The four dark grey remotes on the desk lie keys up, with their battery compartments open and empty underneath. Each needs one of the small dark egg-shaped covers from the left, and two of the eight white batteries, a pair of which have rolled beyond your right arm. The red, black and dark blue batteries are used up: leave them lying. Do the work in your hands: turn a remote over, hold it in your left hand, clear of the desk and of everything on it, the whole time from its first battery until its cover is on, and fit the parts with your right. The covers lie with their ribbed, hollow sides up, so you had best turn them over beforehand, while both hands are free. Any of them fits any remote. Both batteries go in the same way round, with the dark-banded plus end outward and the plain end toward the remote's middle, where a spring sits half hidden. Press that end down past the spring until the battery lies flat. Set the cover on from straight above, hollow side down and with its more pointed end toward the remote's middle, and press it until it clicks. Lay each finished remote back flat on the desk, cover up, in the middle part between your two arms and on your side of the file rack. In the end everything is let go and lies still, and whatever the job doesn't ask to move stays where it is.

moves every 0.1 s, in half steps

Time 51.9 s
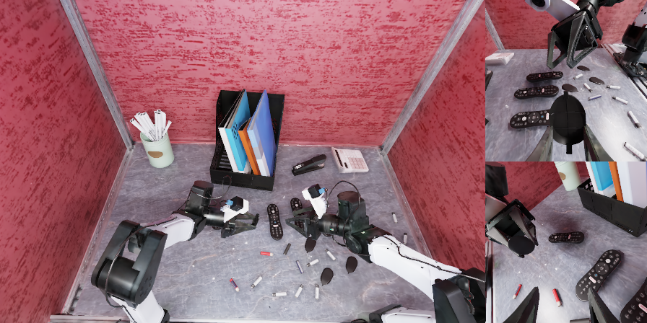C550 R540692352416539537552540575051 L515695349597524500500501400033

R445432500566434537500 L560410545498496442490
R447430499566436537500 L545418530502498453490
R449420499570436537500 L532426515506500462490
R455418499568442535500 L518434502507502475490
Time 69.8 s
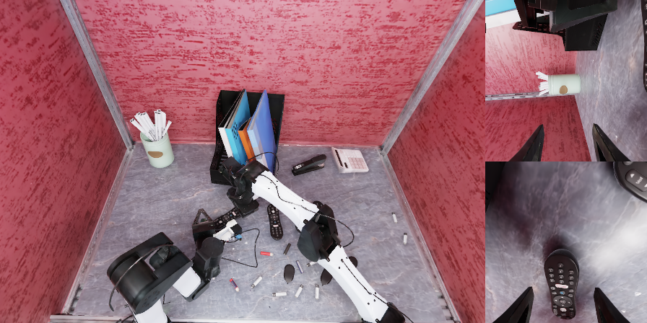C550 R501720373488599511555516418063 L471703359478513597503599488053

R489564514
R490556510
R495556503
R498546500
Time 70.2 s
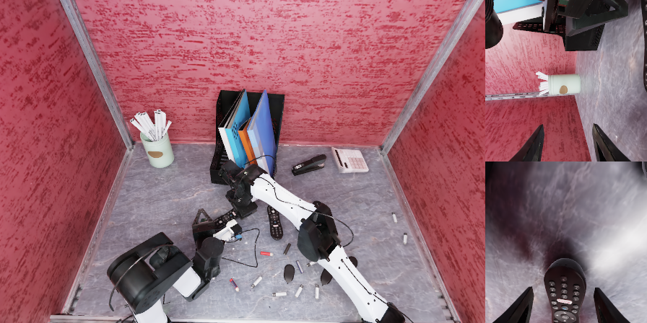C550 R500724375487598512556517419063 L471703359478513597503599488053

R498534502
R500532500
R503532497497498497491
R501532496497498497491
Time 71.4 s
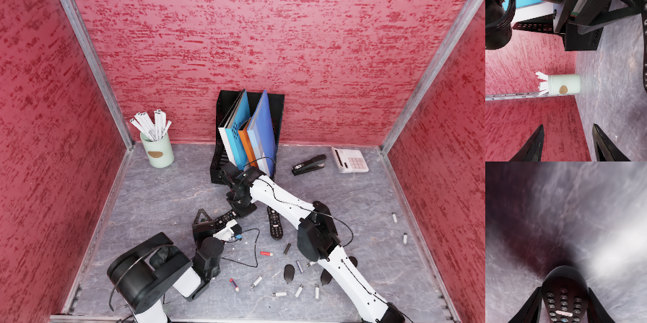C550 R499727375487598512557518420045 L471703359478513597503599488053

R502508498498500498460
R502496498
R502482498
R505454495 L545500483500516500500
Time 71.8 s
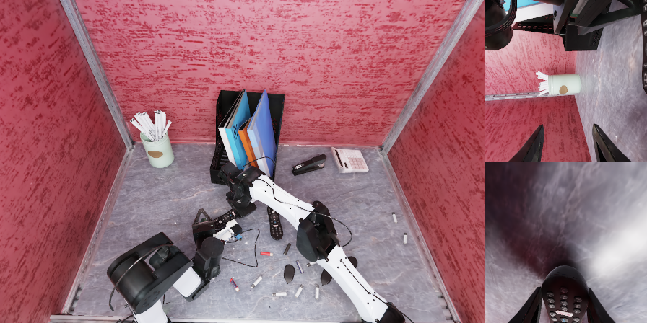C550 R499727375487598512557517420045 L471703359478513597503599488053

R511428488 L590500464500532500500
R563414483498486502490 L622500444500544500500
R611412477495472503490 L624498436500546500500
R647404474494462509490 L613498428500544500500
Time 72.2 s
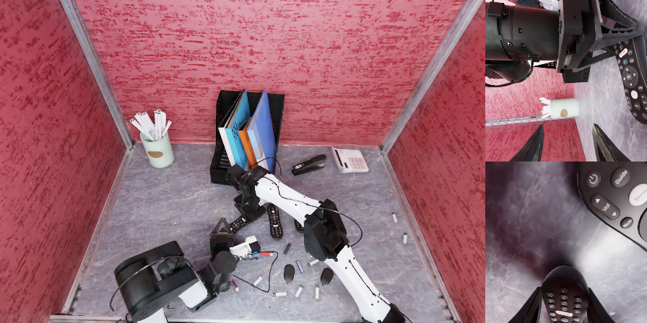C550 R508726369495600503562506422045 L489703351500513599499599487053

R638376507505458526490 L610498423500544500500
R623376508510452531490 L604498414500544498500
R618392482506446528490 L599496409500544498500
R561426445503448523490 L580496415500538498500
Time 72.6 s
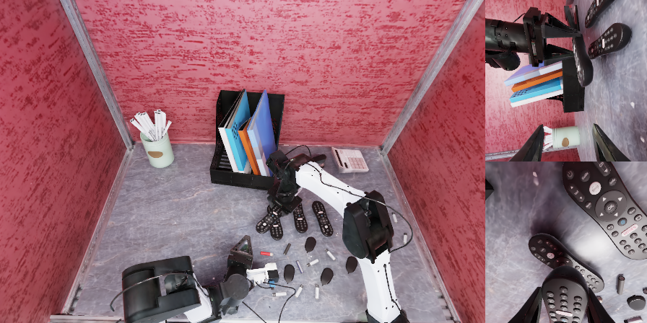C550 R537713368487599498575508435045 L510703334530513594495599488053

R506450424501452523490 L561496425500532498500
R469464426504462521490 L540496447500522498500
R456466436504470519490 L529496459500516498500
R463460461506480518490 L518496475500510498500
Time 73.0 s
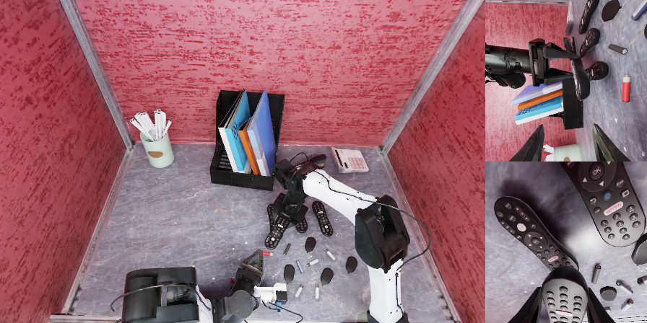C550 R537714356485598491586509449045 L517703325543513589493599489053

R474456480509488516490 L512496484500508498500
R482454490509494516490 L506496493
R487456493507496514490 L502496498
R487456493507498514490 L500496498
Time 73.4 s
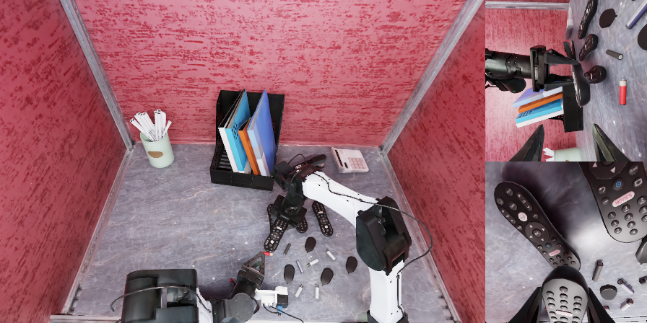C550 R536714355483598491587511452045 L518703323545513588493599489053

R487456495508498512490 L500496500
R489456496508498512490 L500496500
R489454496508498512490 L500496500
R489460496506500509490 L500496500
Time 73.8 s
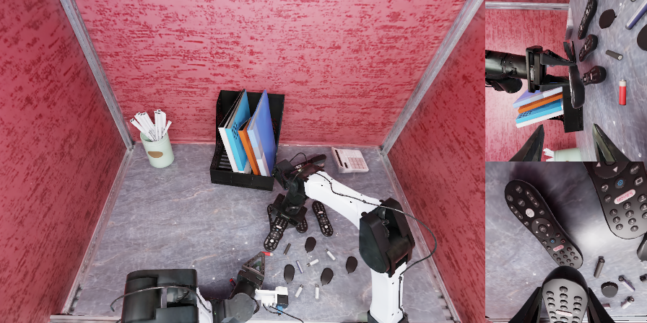C550 R536711355481598492587513452045 L518703323545513588493599489053

R491474496505500507490 L500496500
R495492497 L500496500
hold
R502504500
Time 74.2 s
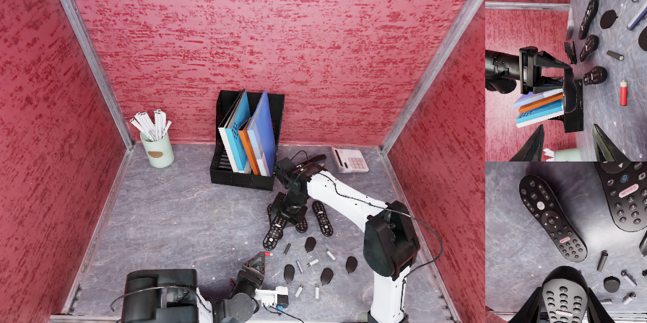C550 R534707354477597494587517453045 L519703323545513588494599489053

R502504500
R502504500
R502504500
hold
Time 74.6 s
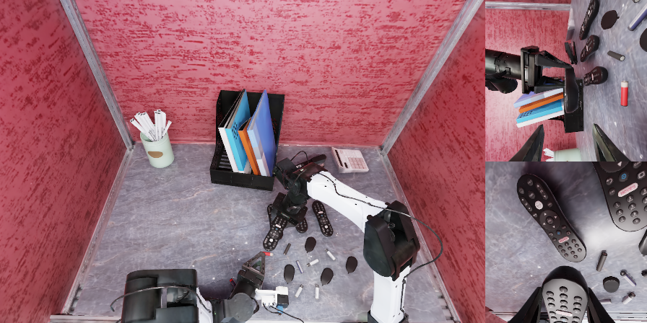C550 R534708354478597494587517453045 L519703323545512588494599489053

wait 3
R489494477 L502502509
R481486457500502502490 L507502516
R479482455 L507502516
R476476458 L508502518
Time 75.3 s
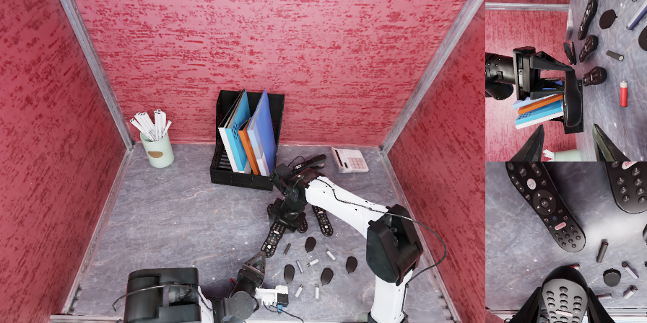C550 R532707348478597493587516453045 L519704324546513588493599489053

R478480469 L513498517
R482488470 L513498517
R483492472 L511496515
R487490477 L509496514
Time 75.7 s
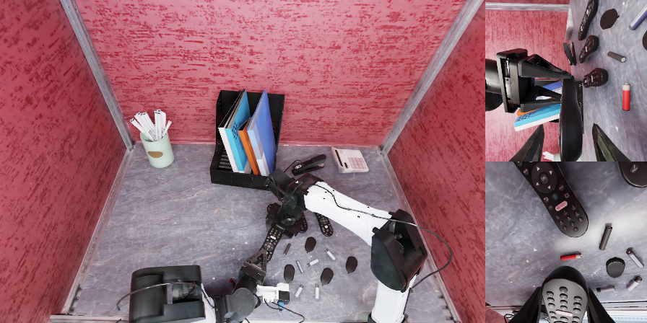C550 R529706343478597492587516453045 L520704326546513588493599489053

R491490486 L508496512
R494490491 L509498514
R494490491 L510500519
R494492491 L512500521
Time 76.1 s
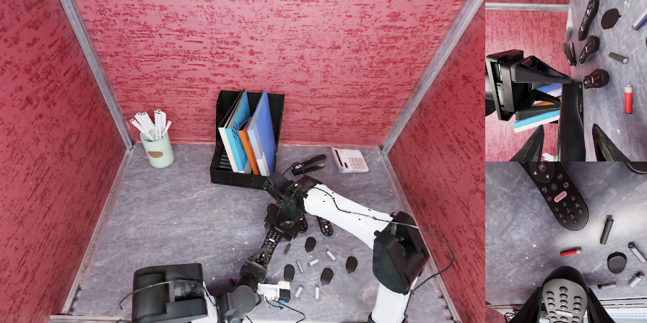C550 R528706341477597492586516452045 L521704328546513588493599489053

R494492491 L510498519
R495492493 L510496512
R497492495 L507496508
R498492498 L505496507500498498489
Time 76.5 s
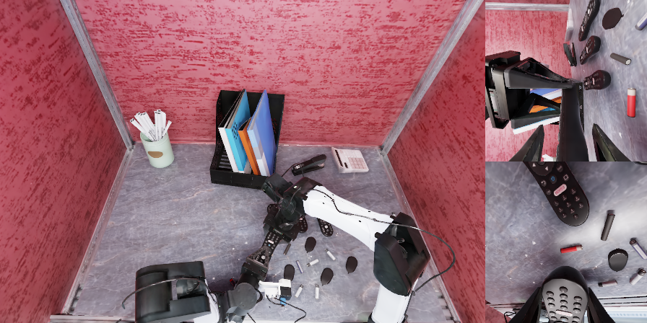C550 R527706340477597492586516452045 L521704329546513588493599489051

R498492500 L505498507500498498489
R500492500 L505498507500498498493
R500494500 L503498507
R500494500 L501498504
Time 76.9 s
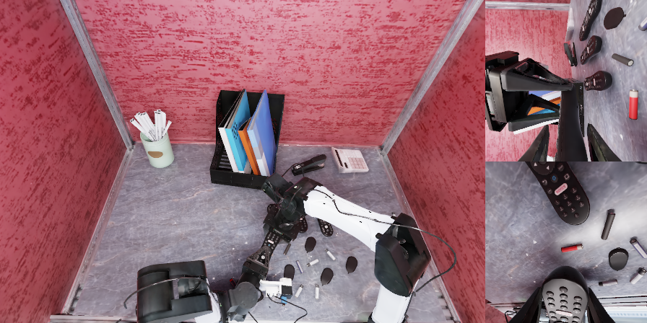C550 R527705339477597493586517452045 L522704329546513588494599489042

hold
L500498500500500500460
L500500500500500500460
L500500500500500500480
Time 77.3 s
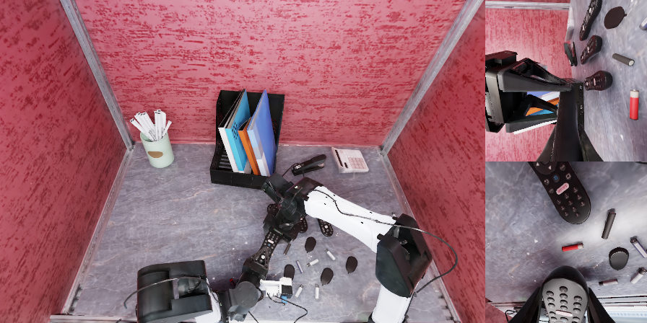C550 R527705339476597493586518452045 L522704329546513588494599489020

L500498500500500500480
L500498500500500500480
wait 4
R500502500500502500518
R500502500498502498518
R500502500498502500516
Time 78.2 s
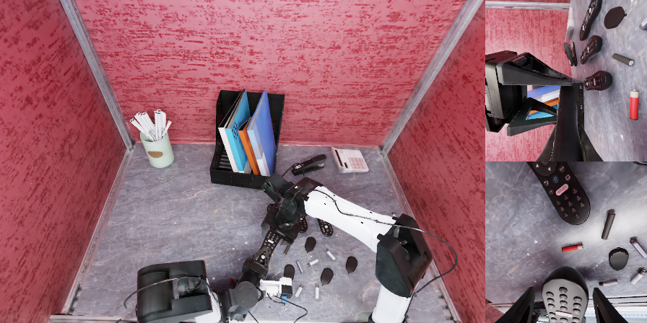C550 R527705339477597494586517452061 L522704329546513588494599489020

hold
hold
hold
R498456500
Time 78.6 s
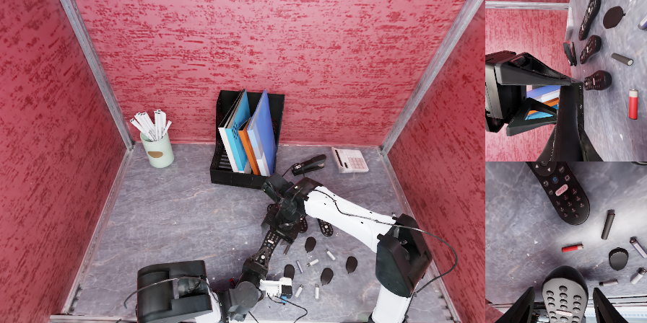C550 R527704340477597494586517451061 L522704329545513588493599489020

R500412500
R540408496512480501500 L500498500480494459490
R587434486523462499500 L500498500460490420490
R631486471529446490500 L500498500443484386490
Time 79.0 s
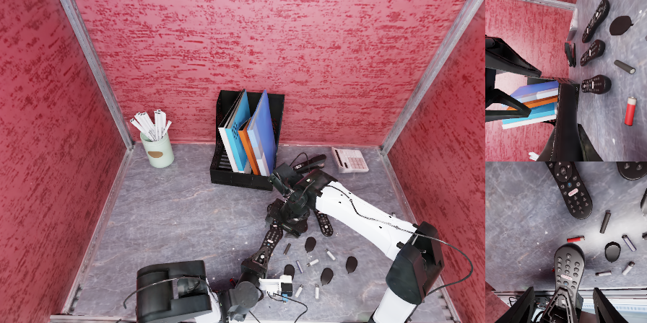C550 R532692339474597499589523461061 L522704329546513588512597479020

R645514480535438489500 L500498500432482369490
R630542493539430488490 L500498500428482360490
R614558502543426489490 L500500500425480355490
R602566510547422490486 L500500500425480353490
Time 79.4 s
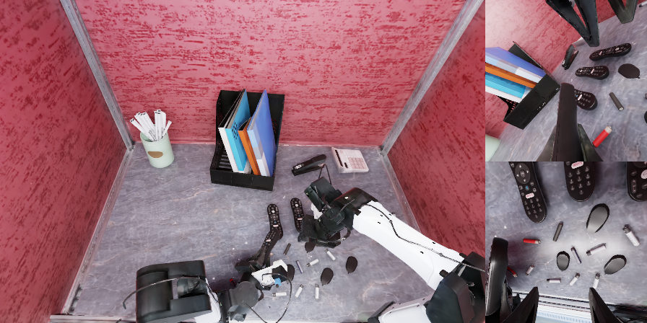C550 R553698334479598505597522485052 L522704329546513588562566458020

R597568515550420488491 L500500500423480353490
R592570520552420488486 L500500500423480353490
R585572522552420487490 L500500500423480353490
R568566525548428486486 L498502500425480353490
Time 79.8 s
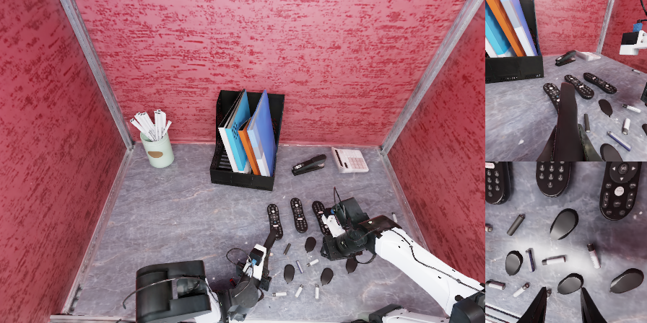C550 R573713331481597517596515525033 L522704329546513588589484456020

R551556527544434485491 L498502500425480355490
R530538531537446489495 L498502500425480355490
R522528529533456491500 L498502500425480355490
R513514527526468495500 L498502500431482371490
